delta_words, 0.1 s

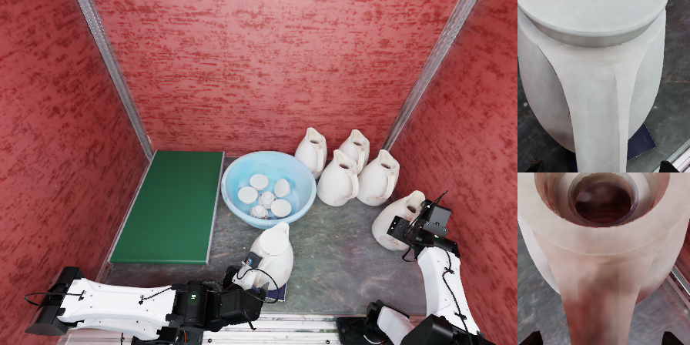R 510 704 387, 35 76 56, 85 1 -53, 69. L 12 700 231, 49 60 63, 81 -5 -58, 68. Camera 867, 2 74 67, 100 -3 0

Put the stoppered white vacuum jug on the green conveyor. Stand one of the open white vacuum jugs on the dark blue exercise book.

R right 3 down 11 away 7 tipnear 2 tipleft 2 close 1 L right 7 away 9 ccw 2 tipleft 2 close 1
